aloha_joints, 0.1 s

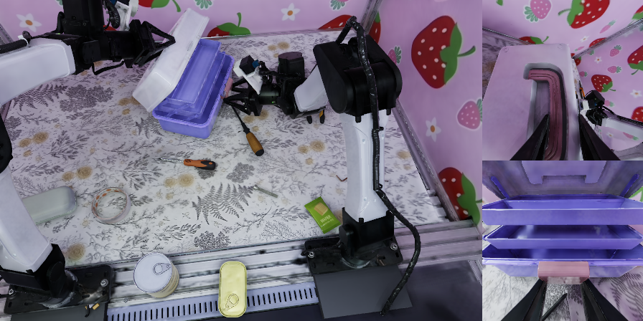R joints 10 128 60 40 -57 -23, 447 -89 60, 35 90 -26, 93 -36 -1, 46. L joints -16 111 84 -5 38 -35, 483 57 209, 46 -78 -43, -30 -59 75, 40. Camera -132 -45 697, 50 -6 -86, -12 -99 0
[-0.280, 1.933, 1.466, -0.092, 0.667, -0.608, 0.43, 0.170, 2.232, 1.045, 0.704, -0.997, -0.396, 0.50]

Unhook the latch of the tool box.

[-0.168, 1.977, 1.423, 0.119, 0.889, -0.831, 0.39, 0.170, 2.223, 1.047, 0.691, -0.986, -0.395, 0.38]
